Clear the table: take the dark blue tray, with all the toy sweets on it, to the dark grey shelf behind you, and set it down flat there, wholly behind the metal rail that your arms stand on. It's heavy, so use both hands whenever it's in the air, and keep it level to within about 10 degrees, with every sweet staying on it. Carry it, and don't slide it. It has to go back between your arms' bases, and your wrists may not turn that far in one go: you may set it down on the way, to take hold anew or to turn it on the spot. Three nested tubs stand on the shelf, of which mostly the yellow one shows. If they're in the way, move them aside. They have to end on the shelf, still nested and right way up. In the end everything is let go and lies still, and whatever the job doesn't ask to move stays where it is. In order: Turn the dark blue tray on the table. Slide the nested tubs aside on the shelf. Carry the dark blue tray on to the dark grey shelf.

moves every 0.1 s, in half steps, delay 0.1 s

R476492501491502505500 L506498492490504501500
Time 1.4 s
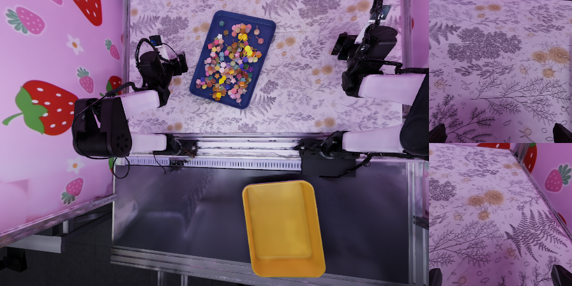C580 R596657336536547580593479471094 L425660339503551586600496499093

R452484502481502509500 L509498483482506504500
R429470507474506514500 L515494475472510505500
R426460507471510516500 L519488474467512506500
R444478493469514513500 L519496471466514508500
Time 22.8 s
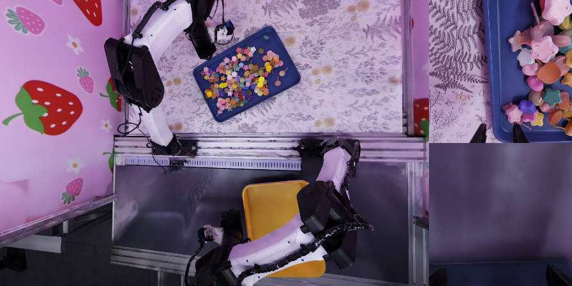C580 R489656174501600502488498599084 L463660335502600498540498408023

R502526470
R502526470
R503524475
R502524482
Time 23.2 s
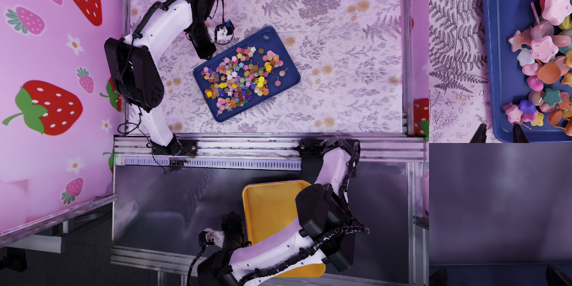C580 R489657171501600502486498599084 L463660335502600498540498408023

R500522486
R500520489
R500520489
R502520490
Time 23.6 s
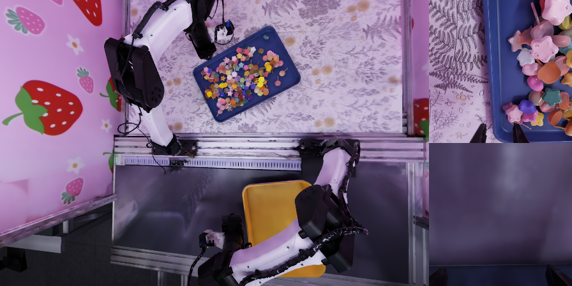C580 R489658170501600502487498599084 L463660335502600498540498408023

R504520493
R504512496
hold
hold
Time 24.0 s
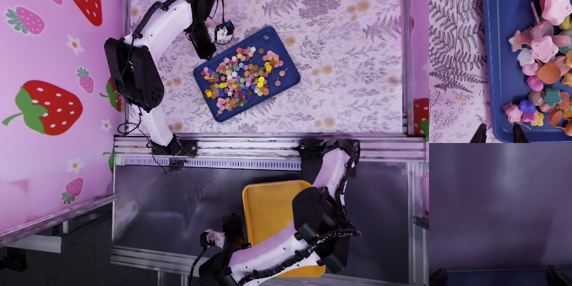C580 R490660169502600503488497599084 L463660335502600498540498408023

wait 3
R511500503
R524502505
R537502507
R541492505
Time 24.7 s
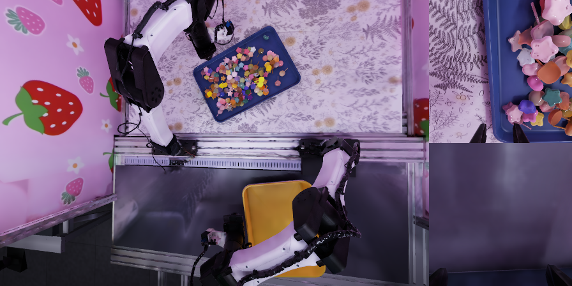C580 R494664171506600507488494599084 L463660335502600498540498408023

R533474499494500508500
R530466496493502510500
R541472500493502507500
R552480503494502503500
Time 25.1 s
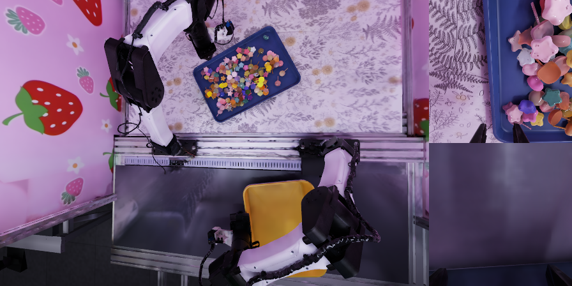C580 R498662171501600505488495599084 L463660335502600498540498408023

R568484505494504500500
R579486505496506498500
R593486505496508498500
R600488504494508497500
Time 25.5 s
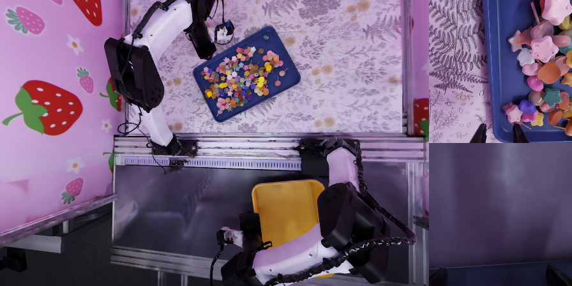C580 R507662172501600506490494599084 L463660335502600498540498408023

R576488502493508498500
R574488502493510498500
R579492502493510498500
R566492503494510497500
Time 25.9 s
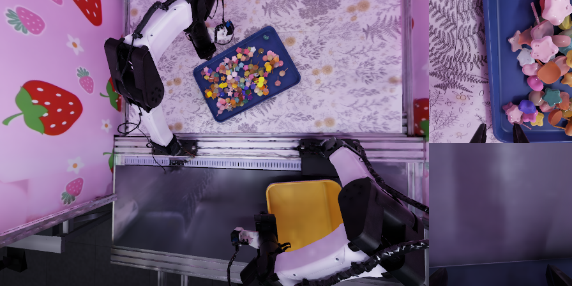C580 R518661173499600506493494600084 L463660335502600498540498408024

R579492502494510497500
R583494503494510497500
R572494506496510496500
R581492503494510494500
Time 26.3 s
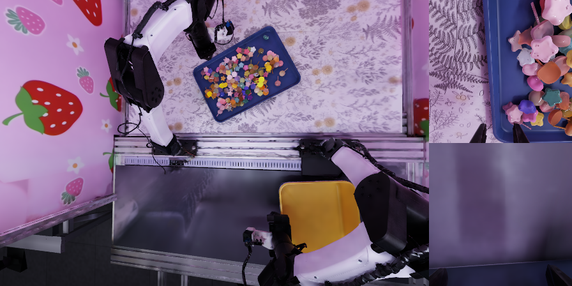C580 R529661172499600506495494600084 L463660335502600498540498408024

R585494505494512494500
R572496509496510496500
R578496506496508493500
R569496503494508494500
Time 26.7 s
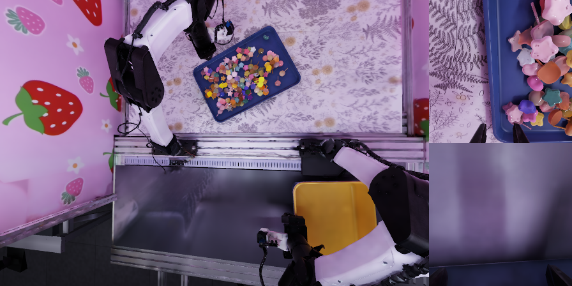C580 R538661172499600505497495600084 L463660335502600498540498408023

R569496506494510494500
R566496506494508494500
R558496506496506493500
R548496507496506493500
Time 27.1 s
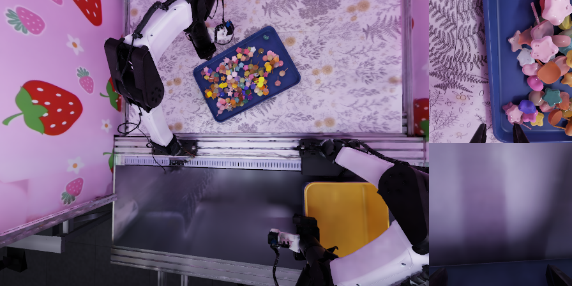C580 R547661172498600505500495600084 L463660335502600498540498408023

R542498507496504493500
R537498507496504493500
R535498508496502493500
R535498508496502493500
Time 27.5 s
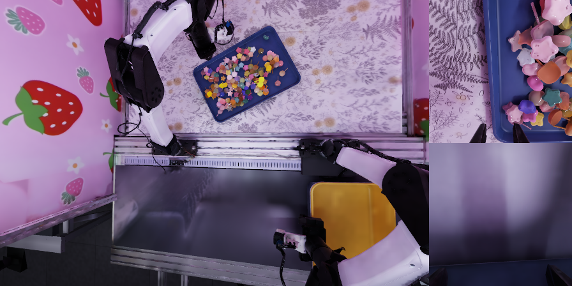C580 R549661172498600505500495600084 L463660335502600498540498408023

R538498508496502493500
R538498508496502493500
R532498508496502493500
R525498509496502493500
